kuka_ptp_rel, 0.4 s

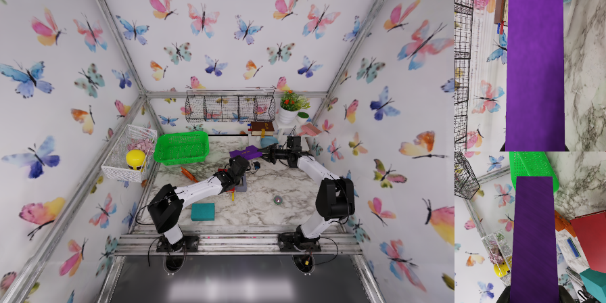R joints 5 97 72 -15 -60 73, 407 -130 233, 32 89 -31, -42 -16 -89, 30. L joints -52 96 69 -2 -37 57, 366 -6 229, 91 -19 -38, -41 -17 -90, 30. Camera -124 59 888, 64 0 -77, 0 -100 0

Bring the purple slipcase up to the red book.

R: PTP_REL {A1 -0.39, A2 -0.28, A3 0.29, A4 -3.09, A5 -0.78, A6 -0.70}
R: GRIP(56.4)
L: GRIP(0.0)
